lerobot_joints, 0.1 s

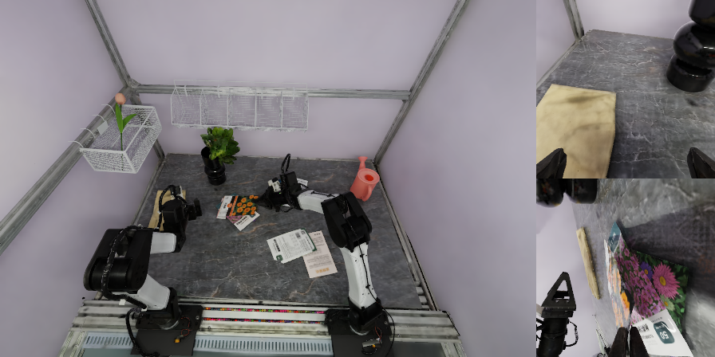R joints 27 128 83 0 -46 58, 426 44 59, 14 86 -50, -11 -48 -87, 4. L joints 2 89 24 41 -11 -3, 392 342 89, 89 21 -40, 22 -98 -2, 92. Camera -127 2 867, 65 0 -76, 2 -100 2
{"right_j1.pos": 26.9, "right_j2.pos": 128.1, "right_j3.pos": 83.2, "right_j4.pos": 0.5, "right_j5.pos": -45.6, "right_j6.pos": 57.8, "right_grip.pos": 5, "left_j1.pos": 1.5, "left_j2.pos": 88.7, "left_j3.pos": 24.0, "left_j4.pos": 41.4, "left_j5.pos": -10.9, "left_j6.pos": -3.0, "left_grip.pos": 100}

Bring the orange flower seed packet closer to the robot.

{"right_j1.pos": 27.4, "right_j2.pos": 125.2, "right_j3.pos": 82.3, "right_j4.pos": 4.9, "right_j5.pos": -47.5, "right_j6.pos": 61.8, "right_grip.pos": 0, "left_j1.pos": 1.5, "left_j2.pos": 88.7, "left_j3.pos": 24.0, "left_j4.pos": 41.4, "left_j5.pos": -10.9, "left_j6.pos": -3.0, "left_grip.pos": 100}
